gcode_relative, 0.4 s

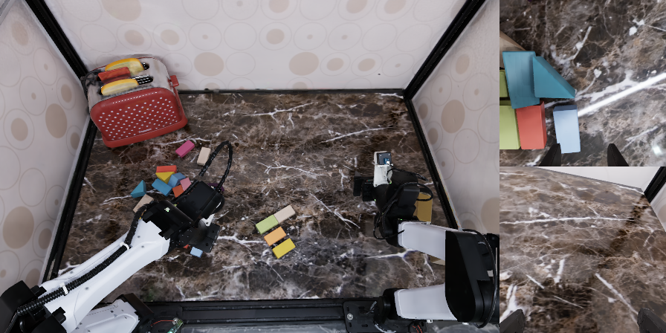R 376 -343 63, 86 -12 -49, -3 -98 19, 93. L 198 146 80, 18 -14 -97, -42 -91 5, 37. Camera -13 44 836, 48 -2 -88, -2 -100 1

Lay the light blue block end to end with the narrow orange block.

T2 G91 G1 X0.0 Y7.7 Z-11.6 A2.2 B2.2 C1.0 S36.1
